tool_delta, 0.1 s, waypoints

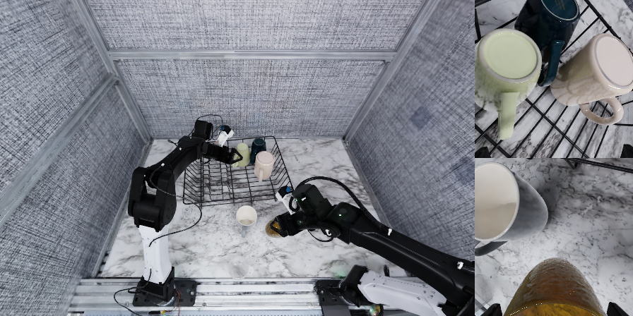R 152 666 256, -48 84 25, 82 34 46, 72. L -20 634 539, 72 63 30, 65 -45 -61, 91. Camera 795, 0 77 64, 100 0 0

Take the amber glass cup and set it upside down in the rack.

R531487479526526498459 L508534452488508484499
